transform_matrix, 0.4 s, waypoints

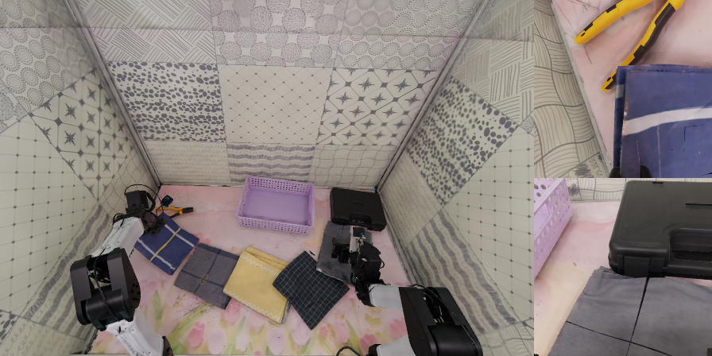R 391 -301 88, 92 0 -39, -1 -100 -2, 92. L 445 470 111, 50 24 -83, -37 -81 -46, 9. Camera -47 36 888, 70 -2 -72, 0 -100 3
right matrix: 0.392 -0.008 0.920 0.391 -0.020 -1.000 0.000 -0.301 0.920 -0.018 -0.392 0.088; gripper: 0.092
left matrix: 0.783 -0.366 0.503 0.445 -0.533 -0.812 0.239 0.470 0.321 -0.455 -0.831 0.111; gripper: 0.009

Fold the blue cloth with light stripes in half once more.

left matrix: 0.776 -0.357 0.520 0.442 -0.545 -0.794 0.269 0.461 0.317 -0.493 -0.811 0.114; gripper: 0.004
